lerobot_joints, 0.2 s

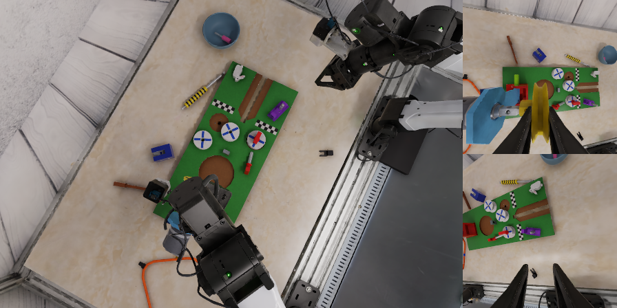R joints -1 63 62 -65 -10 16, 242 -278 198, 41 18 -89, -21 -94 -28, 38. L joints -29 100 103 -63 -3 -30, 383 110 246, 47 -19 -86, -2 -98 20, 21. Camera 318 72 845, 6 -12 -99, -89 -46 0
{"right_j1.pos": -0.9, "right_j2.pos": 62.6, "right_j3.pos": 61.9, "right_j4.pos": -65.2, "right_j5.pos": -10.5, "right_j6.pos": 16.5, "right_grip.pos": 41, "left_j1.pos": -28.6, "left_j2.pos": 100.2, "left_j3.pos": 102.9, "left_j4.pos": -62.5, "left_j5.pos": -3.4, "left_j6.pos": -29.6, "left_grip.pos": 22}

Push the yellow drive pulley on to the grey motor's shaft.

{"right_j1.pos": -0.9, "right_j2.pos": 62.6, "right_j3.pos": 61.9, "right_j4.pos": -65.2, "right_j5.pos": -10.5, "right_j6.pos": 16.5, "right_grip.pos": 40, "left_j1.pos": -28.4, "left_j2.pos": 99.1, "left_j3.pos": 102.4, "left_j4.pos": -62.9, "left_j5.pos": -3.8, "left_j6.pos": -29.4, "left_grip.pos": 0}
